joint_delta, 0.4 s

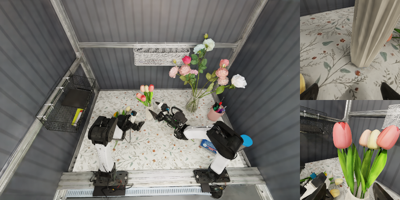R joints 40 102 45 65 -8 -8, 360 39 246, 65 75 14, 73 -66 15, 65. L joints -9 114 31 57 34 11, 392 148 38, 65 -67 -36, -69 -72 7, 86. Camera -110 74 887, 64 -1 -77, -2 -100 0

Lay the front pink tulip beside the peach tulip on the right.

R515432536406479451497 L494561490761570429501
